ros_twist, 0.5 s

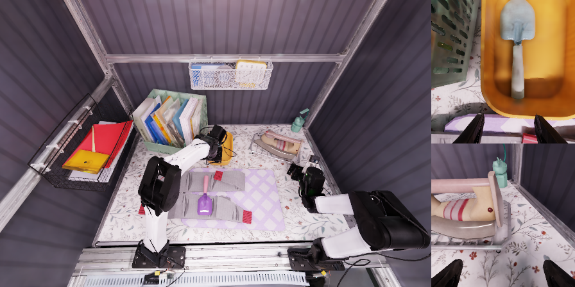R 378 -350 93, 88 -30 -36, -34 -94 -5, 87. L 433 108 98, 40 1 -92, -6 -100 -3, 55. Camera -44 80 798, 63 1 -78, 1 -100 0

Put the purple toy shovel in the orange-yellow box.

right_twist: {linear: {x: 0.000, y: 0.000, z: 0.000}, angular: {x: 0.00, y: 0.00, z: 0.00}}
right_gripper: {position: 0.087}
left_twist: {linear: {x: -0.225, y: 0.039, z: -0.012}, angular: {x: -0.01, y: -0.12, z: 0.05}}
left_gripper: {position: 0.055}
